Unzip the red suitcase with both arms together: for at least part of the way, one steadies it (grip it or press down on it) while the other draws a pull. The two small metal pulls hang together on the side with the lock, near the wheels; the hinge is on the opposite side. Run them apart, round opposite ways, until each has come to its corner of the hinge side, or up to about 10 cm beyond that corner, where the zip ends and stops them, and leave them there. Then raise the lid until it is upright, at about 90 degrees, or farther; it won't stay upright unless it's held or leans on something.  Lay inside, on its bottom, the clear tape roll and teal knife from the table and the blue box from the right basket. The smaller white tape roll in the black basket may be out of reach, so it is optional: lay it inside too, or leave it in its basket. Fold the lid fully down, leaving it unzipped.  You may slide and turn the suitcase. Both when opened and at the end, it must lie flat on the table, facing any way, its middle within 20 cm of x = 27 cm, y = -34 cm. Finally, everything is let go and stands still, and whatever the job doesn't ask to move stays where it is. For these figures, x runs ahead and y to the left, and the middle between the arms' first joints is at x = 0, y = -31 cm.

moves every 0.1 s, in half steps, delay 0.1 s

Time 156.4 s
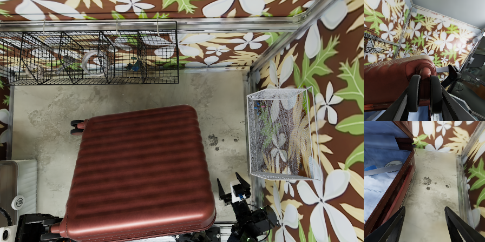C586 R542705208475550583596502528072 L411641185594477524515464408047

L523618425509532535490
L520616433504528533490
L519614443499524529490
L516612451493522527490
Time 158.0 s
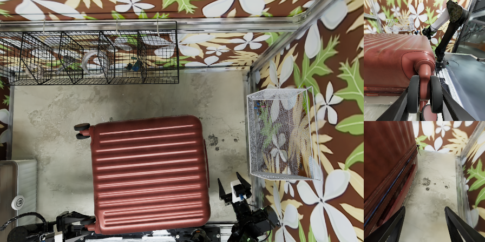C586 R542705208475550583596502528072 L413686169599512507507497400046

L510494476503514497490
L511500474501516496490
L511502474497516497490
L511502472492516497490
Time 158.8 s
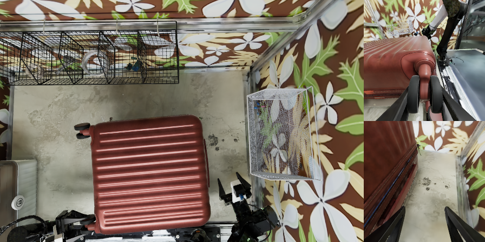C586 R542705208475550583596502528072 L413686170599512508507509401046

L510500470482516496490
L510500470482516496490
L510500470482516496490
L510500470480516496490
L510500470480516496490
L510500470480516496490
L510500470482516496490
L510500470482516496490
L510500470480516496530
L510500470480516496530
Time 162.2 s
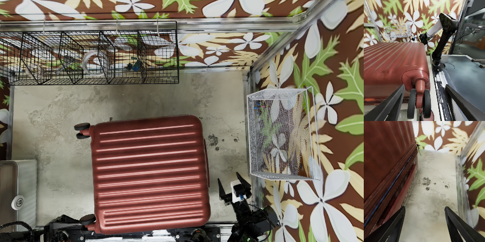C586 R542705208475550583596502528072 L412672167599512502502500400075

hold
hold
hold
R498500506502500501460
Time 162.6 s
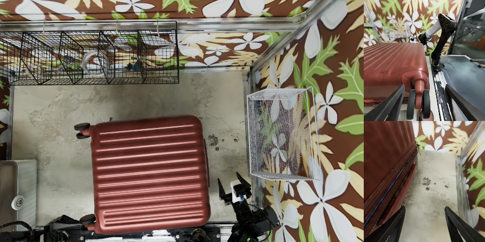C586 R542705208475550583596502528072 L413672167599511501501500400075

R497502509504500501460
R494504519506500500470
R491508527510500501490
R484516537511498504495
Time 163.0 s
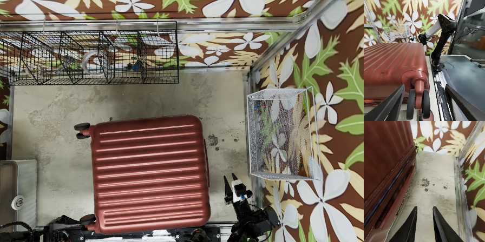C586 R543704210476549584596501527026 L412672167599511501501500400075

R483518545515498507500
R484516554517498506500
R487510559522498505500
R487504563524498504500
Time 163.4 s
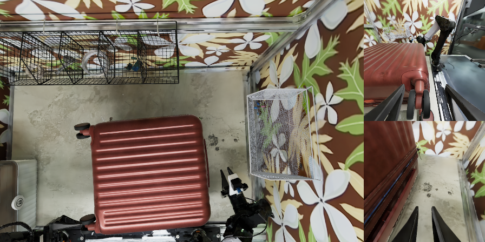C586 R539708216473544586596504529024 L412671167599511501501501400075

R489500566525498502500
R487498570527498503500
R484494575527496503500
R481494582528494503500
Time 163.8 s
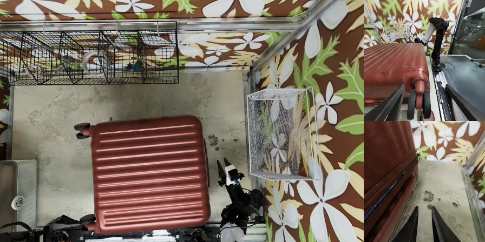C586 R536711225469535588595505532024 L412671167599511502502501400075

R477488587529492501500
R486478573528494499500
R487464578530492497500
R484462581528490499500
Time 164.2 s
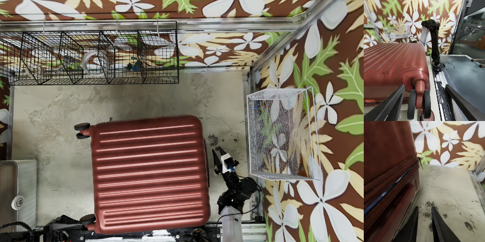C586 R532713236463527589593507537024 L412671167599511502502501400075

R480472571523490501500
R472478571518488502500
R471482568516486503500
R475484555514488503500
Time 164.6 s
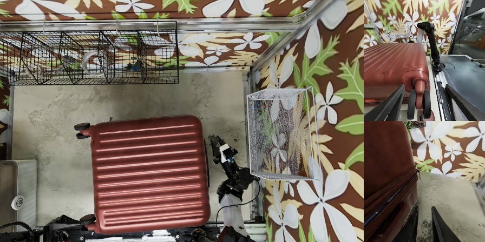C586 R530710248457518588590504543024 L412671167599511502502501400075

R475486549510486501500
R474490540508486503500
R472492541508484503500
R472500528503488503500
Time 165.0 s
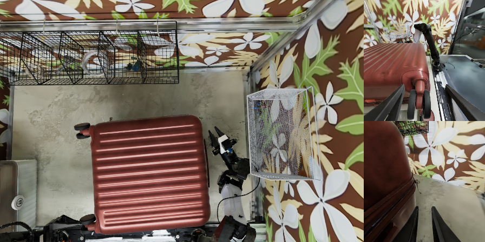C586 R527707257452514587588502548024 L412671167599511502502501400075

R474504521501488503500
R477504518501490503500
R481504519501490503500
R480508516499490502500
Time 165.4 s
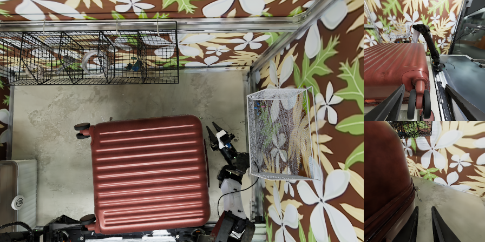C586 R525706261448512585585501552024 L412671167599511502502501400075

R478510516497490501500
R478510516497490501500
R478512516497490501500
R482516509497492501500
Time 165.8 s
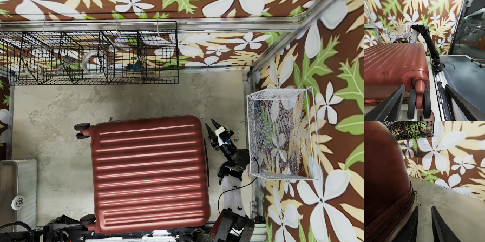C586 R524705264445511583584501555024 L412671167599511502502501400075

R486516504497494501500
R487516500
R489514501
R489514501
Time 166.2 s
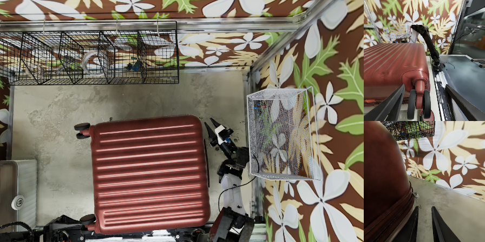C586 R523705264444511582583502556024 L412671167599511502502501400075

R489514501
R489510501
R491504501
R496498501
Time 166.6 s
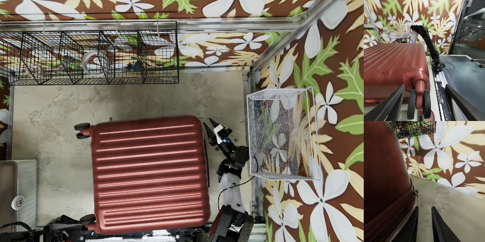C586 R522707264443512581582504557023 L412671167599511502502501400075

hold
hold
hold
hold
hold
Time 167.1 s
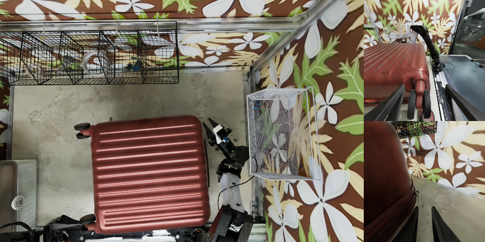C586 R521707264443512581582503557023 L412671167599511502502501400075

hold
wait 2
R499500504
R496498507498498499500
R491496514498494499500
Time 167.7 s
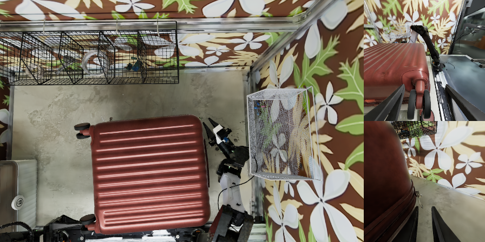C586 R522707265443511581582503557023 L412671167599511502502501400075

R488496517496492499500
R481500519494490498500
R479506518492488499500
R480510515490490499500
